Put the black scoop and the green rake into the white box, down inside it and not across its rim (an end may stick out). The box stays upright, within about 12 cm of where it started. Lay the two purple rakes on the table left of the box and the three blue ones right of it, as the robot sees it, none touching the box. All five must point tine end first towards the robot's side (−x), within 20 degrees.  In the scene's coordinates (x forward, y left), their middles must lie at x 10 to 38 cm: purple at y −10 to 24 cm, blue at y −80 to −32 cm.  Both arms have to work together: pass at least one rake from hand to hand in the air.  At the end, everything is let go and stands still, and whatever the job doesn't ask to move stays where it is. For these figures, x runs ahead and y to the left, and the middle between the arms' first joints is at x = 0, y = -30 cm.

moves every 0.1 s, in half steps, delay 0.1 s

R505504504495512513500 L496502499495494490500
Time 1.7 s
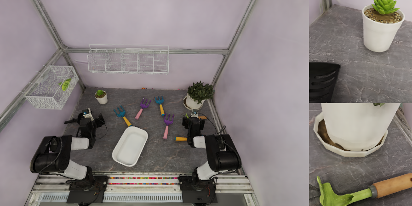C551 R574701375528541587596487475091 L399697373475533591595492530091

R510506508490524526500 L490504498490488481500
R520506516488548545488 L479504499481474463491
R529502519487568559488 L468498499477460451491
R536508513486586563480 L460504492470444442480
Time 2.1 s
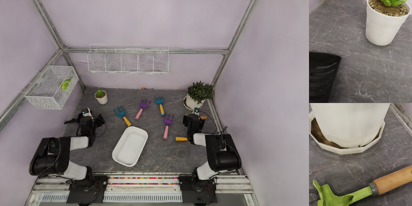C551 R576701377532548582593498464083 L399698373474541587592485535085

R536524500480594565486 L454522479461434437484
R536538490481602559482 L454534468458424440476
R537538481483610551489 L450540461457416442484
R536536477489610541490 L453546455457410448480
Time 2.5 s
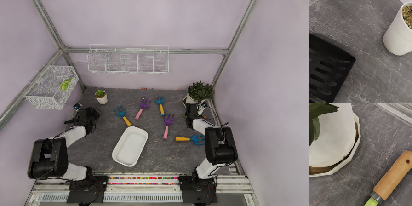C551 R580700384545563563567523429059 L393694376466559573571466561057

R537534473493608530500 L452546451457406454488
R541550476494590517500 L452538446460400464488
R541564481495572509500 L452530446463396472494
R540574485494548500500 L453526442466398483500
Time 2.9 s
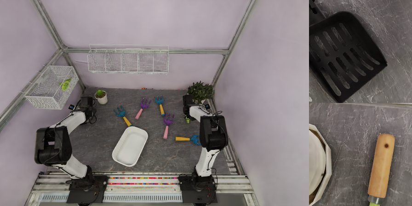C551 R583706386555574538524530408052 L388698376458579545530465589037

R537572492495530496500 L454522439467402490500
R534550500498518493500 L461516439471418498500
R529530508503512492500 L466510441475432504500
R522510510505508493500 L475506446481454506500
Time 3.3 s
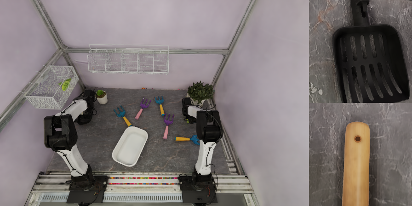C551 R587718385558577528510527404052 L383700375452586517488474596036

R517502506503506492500 L482502455485472507500
R516500502501506492500 L486500463486484508500
R515500499499504491500 L485500471487490506500
R514500497498504493500 L487500478489494507500
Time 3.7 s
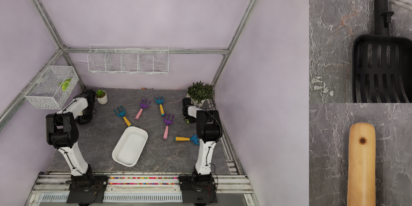C551 R587719387558576529509530405052 L382701371450586508475477594036

R515500495496506492500 L486498480489494507500
R513502494496504492500 L489500483492496505500
R510500495498504495500 L491500488492498504500
R506498496 L496500492
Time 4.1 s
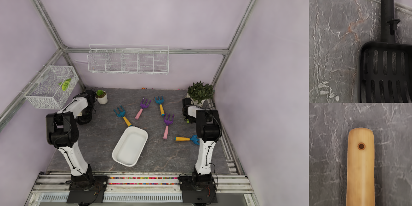C551 R588719386561574528509529405052 L381701369448585504473479594036

R503496499
hold
hold
hold
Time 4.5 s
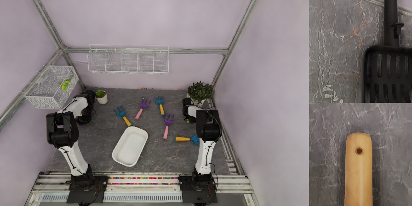C551 R589719386562574527508528404052 L380701368447585502473481594036

hold
hold
hold
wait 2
R502506501500500500470
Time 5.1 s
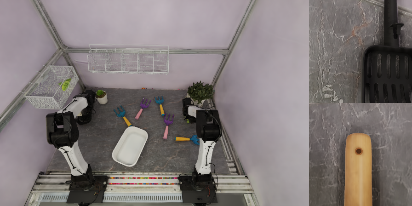C551 R589719386562574527508528404052 L380700368447585502473481594036

R505510504500500500470
R505510504500500500461
R505508504500498500476
R503506503500498500479
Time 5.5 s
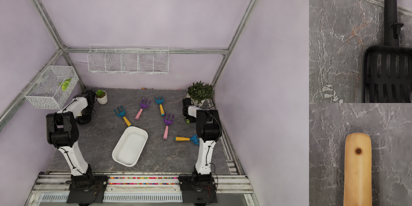C551 R589719386562574527508528404022 L380700368447585502473481594036

R503506503500498500479
R501506503500498500479
R498488499 L495514502
R495470496 L490526505502504501500
R461454479496488505490 L480544503500506500500
R428436465493478506490 L473558499498510499500
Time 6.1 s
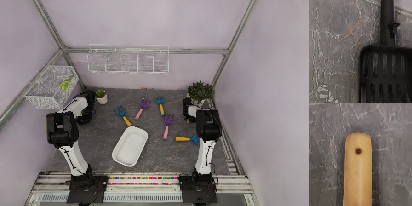C551 R590719386562574526508528404022 L380702369447585504473479594036

R386424446492466510490 L472566500496508499500
R351426431491454514490 L477566504498508499500
R338442418488450515490 L486556510501508498500
R341456410486448514490 L489550507501506498500
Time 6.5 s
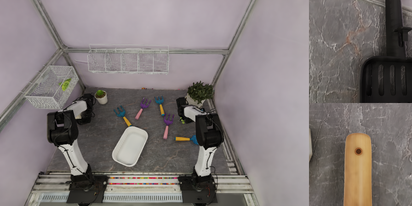C551 R573709380555576535523527406022 L375710369447585504475480595036

R344462407486450514490 L492540505
R346462408487450512490 L495536502
R346460408490452511490 L496532499
R350460405493454508490 L498528495
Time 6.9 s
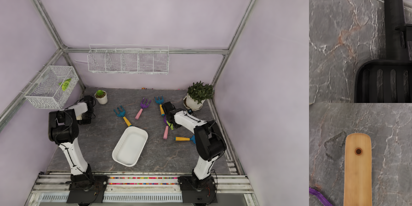C551 R546702369539580545548524416022 L374715371446584506477479595036

R354462404495456507490 L498524493
R355458409499456508490 L502520490495502496500
R352454416503458510490 L502516490495502496500
R347452423505460508490 L502514488495502496500
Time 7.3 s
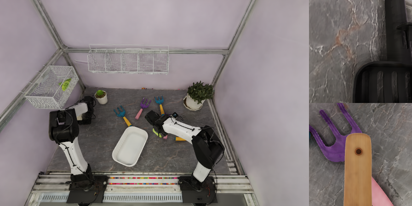C551 R521699355525582552570522432022 L373717372446584506477479595036

R346462425508460507490 L502512490
R350480428508462503490 L502512490
R355504430510464497490 L502512490
R355514436512464496490 L503510492
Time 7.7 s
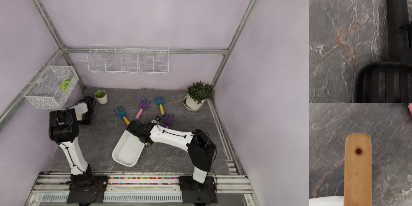C551 R494694343507581559583527452022 L373718371447585506477479595036

R355528443516466497490 L502506494
R355538447518468498490
R386554463517476500490
R413566477515482501490
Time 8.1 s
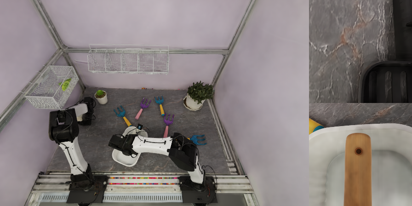C551 R470702332499578563592526470022 L374719370448585505477481596036

R456562492512490502490
R474554501509494505490
R486538503509496505490
R494532500506498502490
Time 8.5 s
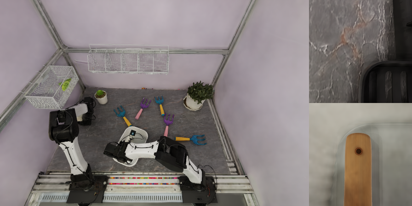C551 R463714331495576565593527476022 L374719370448585505477481596036

R496518499
R501510498
R503502497
R503500497
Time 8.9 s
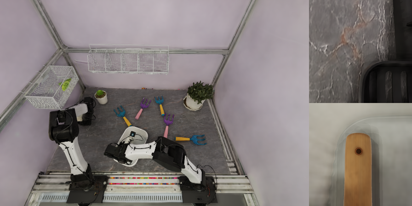C551 R462717331494575566593528476022 L374719370448585505477481596036

R506502496
R506502496
R506502496
R503500497
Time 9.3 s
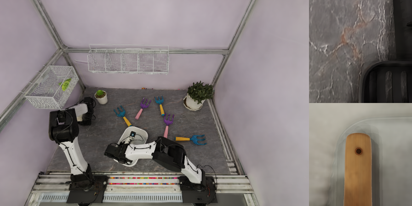C551 R462717331494575566593528476022 L374719370448585505477481596036

R499498496
R499496497
hold
hold
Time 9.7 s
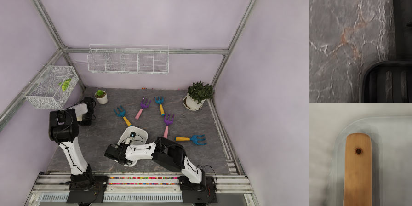C551 R462717331495574567593527477022 L374719370448585505477481596036

hold
R499494496499500502522
R501488492499500502522
R500488494499500502519 L500498500500500500464
R500488494 L499498502500500500464
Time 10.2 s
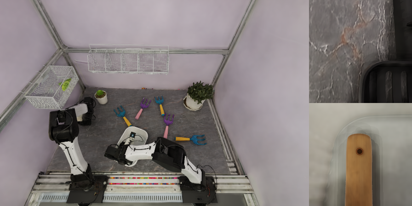C551 R462717330494574567594527478042 L374719370448585505477481596025

R501488498 L500498500500500500486
R503490499
R503488499
R503490499
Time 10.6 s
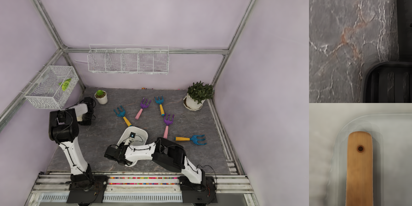C551 R462717330494574567594527478042 L374719370448585505477481596004

R506466489 L503476499500502500497
R511444483 L508454496
R530420481496490494500 L539430476492530493497
R548410486491480484500 L571406462486556486497
R587418502481460463500 L607402439479586482497
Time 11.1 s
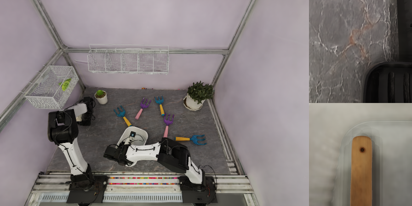C551 R464709328493574567594528480042 L375715367450586504482484597004

R615434512471440445500 L636420424471608479497
R641464522464426436505 L652442411469622480497
R650484521462418435505 L654450405471628481497
R648506509460410441505 L654450405478628485497
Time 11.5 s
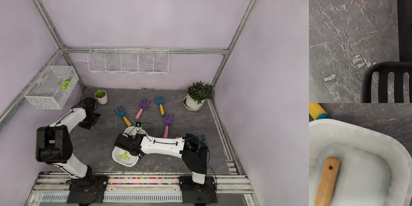C551 R482695332495581558600506500045 L394701356463591517530494595004

R642514503458408446500 L653446407483626488497
R633520504459406455500 L654452405489624494497
R625522503459406462500 L653458401494620498497
R616526502459404468500 L653474396499616502497
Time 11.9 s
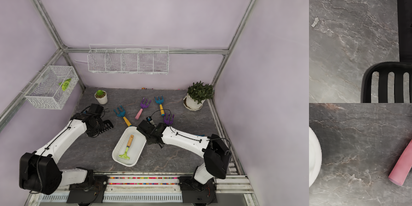C551 R508695336500591542592483535048 L418691341482594530581497559004

R609524499459404472500 L650486397503610503497
R603524499459402479500 L642512403509600505497
R599524498459404483500 L637532410515592505497
R596524499461404490500 L601560439518564504497
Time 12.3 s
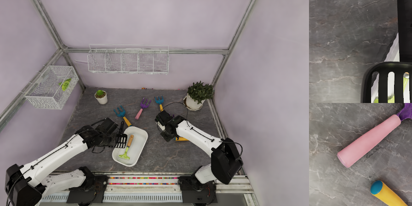C551 R530697340504596526569478569048 L443691323501594535600498501004

R594524498460404494500 L573576469519542501497
R586524497462408499500 L542572502518516496497
R578524497463414501500 L532562516516506491497
R556518499470426506500 L532540522515502488497
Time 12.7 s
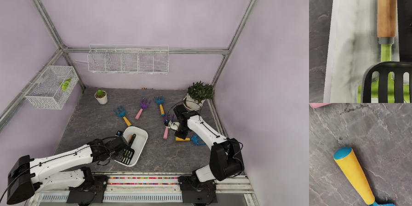C551 R550700342506599511538487591048 L451705314505593536597504476004

R537510503475440510500 L529526521513500488497
R510504502483458511500 L522514516509502493497
R492504499487472512500 L512508509506502496497
R482502496491484514500 L507504505
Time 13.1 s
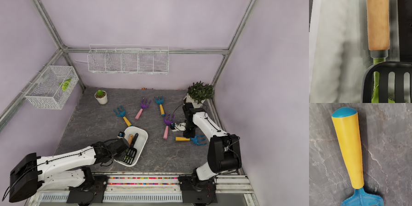C551 R559702343507600503515496599048 L454709317509591540597500477004

R482502498491490514500 L504504501
R482502498493494514500 L502504501
R482502498493496514500 L502504501
R485502499493500512500
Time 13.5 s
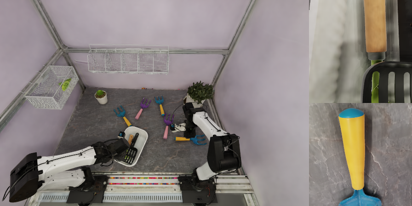C551 R558702343505600502509497600048 L455709317510591541597500477004

R490502498495500509500
R492500499
R496500499
hold
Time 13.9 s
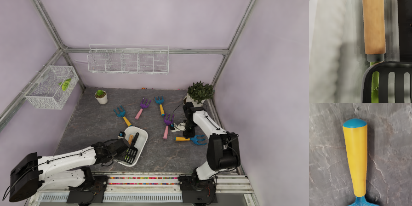C551 R556702343501600500508500600048 L455709317510590542597500477004

hold
hold
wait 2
L498502499499500502517
L498502499499500502517
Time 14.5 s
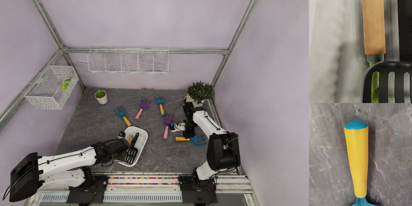C551 R556702342500600499508501600048 L455710317510590542597500476005

L498500499500500500513
L505492504
L509490505502498494500
L509490505502498494500
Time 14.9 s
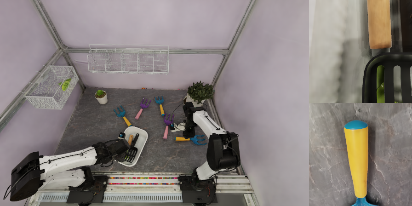C551 R556702342500600499508501600048 L454711316508591541597503476019

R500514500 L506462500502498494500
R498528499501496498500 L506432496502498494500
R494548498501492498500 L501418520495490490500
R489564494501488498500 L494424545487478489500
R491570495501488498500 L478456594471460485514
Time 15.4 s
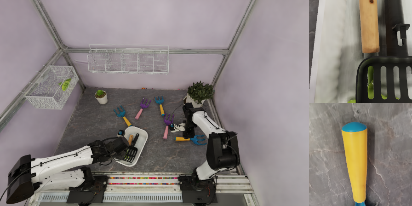C551 R556706342500600499508501600048 L455701319511590542597498478019

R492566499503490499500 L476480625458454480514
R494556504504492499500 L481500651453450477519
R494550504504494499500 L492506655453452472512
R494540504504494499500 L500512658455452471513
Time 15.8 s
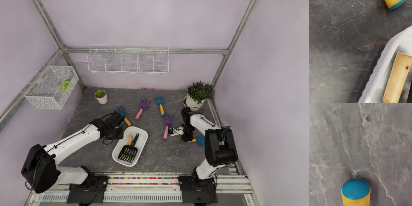C551 R556715342501600498505502600048 L448698342505596528599491511041

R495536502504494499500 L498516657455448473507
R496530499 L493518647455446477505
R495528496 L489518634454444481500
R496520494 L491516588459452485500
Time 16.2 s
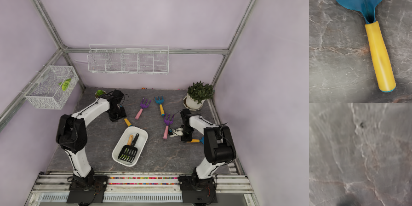C551 R556719343500600500505500600048 L447700372509599513591486539051

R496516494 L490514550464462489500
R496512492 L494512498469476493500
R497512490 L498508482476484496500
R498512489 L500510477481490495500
